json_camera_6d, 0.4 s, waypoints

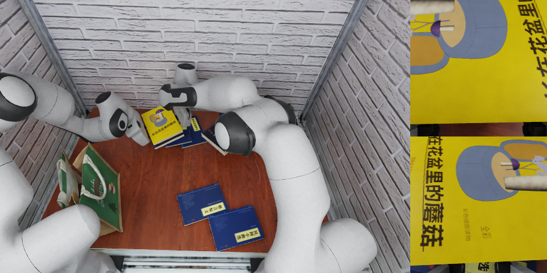R -130 -86 1104, -20 68 71, -41 -71 57, 26. L -279 -15 1084, 36 47 81, 41 70 -59, 76. Camera 891, 3 -63 -78
{"right": {"position": [-0.130, -0.086, 1.104], "rotation": [-0.888, 0.182, -0.421, -0.415, -0.713, 0.565], "gripper": 0.026}, "left": {"position": [-0.279, -0.015, 1.084], "rotation": [0.838, -0.542, -0.062, 0.408, 0.697, -0.590], "gripper": 0.076}}

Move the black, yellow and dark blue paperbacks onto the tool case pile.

{"right": {"position": [-0.133, -0.084, 1.056], "rotation": [-0.908, 0.048, -0.416, -0.313, -0.740, 0.596], "gripper": 0.026}, "left": {"position": [-0.227, -0.051, 1.049], "rotation": [0.865, -0.473, -0.169, 0.291, 0.746, -0.599], "gripper": 0.078}}
